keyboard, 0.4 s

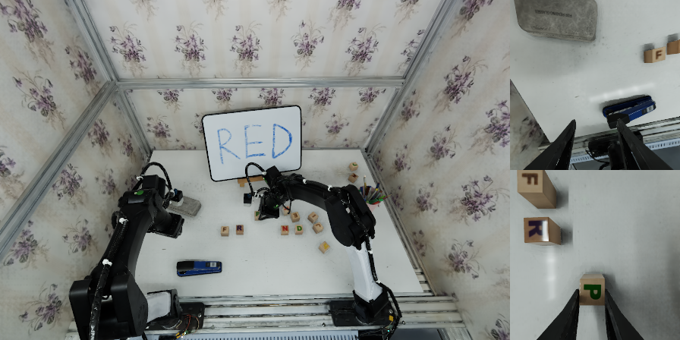R 30 846 487, -46 89 0, 2 1 100, 29. L -274 734 359, 3 99 16, 97 1 -24, 53. Camera 875, 1 76 65, 100 -1 0

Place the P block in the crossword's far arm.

R> a1 x10
